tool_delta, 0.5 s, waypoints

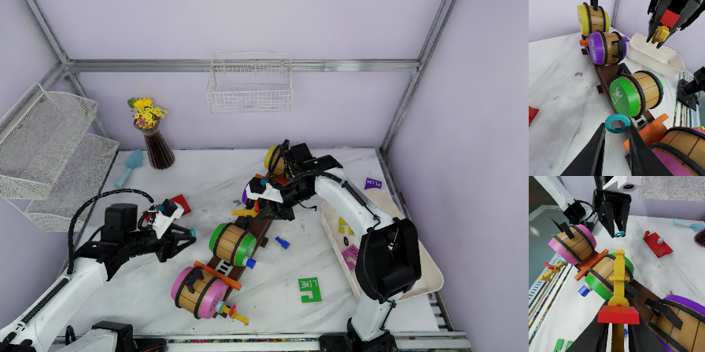R -18 668 420, -79 59 -15, -18 1 98, 19. L -207 716 376, 78 50 39, 56 -27 -78, 29. Camera 884, 0 77 64, 100 0 0

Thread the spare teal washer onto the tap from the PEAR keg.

R500500500500500500481 L571532516471540532471
